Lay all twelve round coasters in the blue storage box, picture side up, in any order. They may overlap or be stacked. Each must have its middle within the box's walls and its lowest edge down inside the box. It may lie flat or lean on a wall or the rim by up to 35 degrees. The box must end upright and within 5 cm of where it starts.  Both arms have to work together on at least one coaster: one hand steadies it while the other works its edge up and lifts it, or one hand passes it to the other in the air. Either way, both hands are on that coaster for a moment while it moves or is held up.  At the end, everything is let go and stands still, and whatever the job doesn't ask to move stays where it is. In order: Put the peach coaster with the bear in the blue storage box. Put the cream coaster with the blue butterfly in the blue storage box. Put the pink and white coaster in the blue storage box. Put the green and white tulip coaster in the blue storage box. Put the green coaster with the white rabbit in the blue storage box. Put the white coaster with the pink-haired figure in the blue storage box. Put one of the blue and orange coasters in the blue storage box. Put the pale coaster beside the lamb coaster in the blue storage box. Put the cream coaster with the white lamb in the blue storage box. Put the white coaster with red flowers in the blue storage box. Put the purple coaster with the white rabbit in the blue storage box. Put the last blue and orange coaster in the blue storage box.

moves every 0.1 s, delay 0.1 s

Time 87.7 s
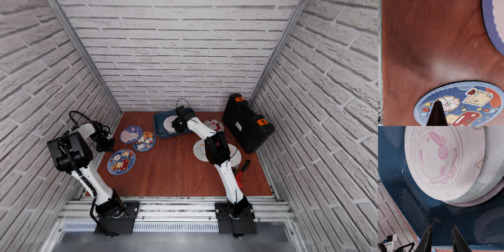C551 R473679387450579534565561454026 L370695345507600493594495533000

R447463464508498506500
R448463463508499507500
R449467461508499508500
R450471461507499508500
R452479460506499508500
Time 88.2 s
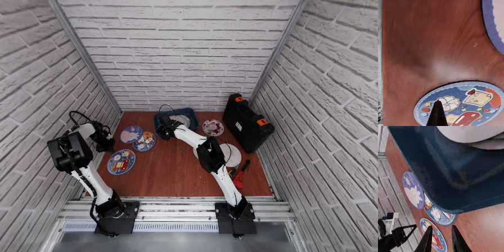C551 R449676369443575533566566464026 L370695345507600493594495533000

R453485460505499508500
R455492458505499507500
R455497456504499507500
R457502454503499507500
R458508453502499506500
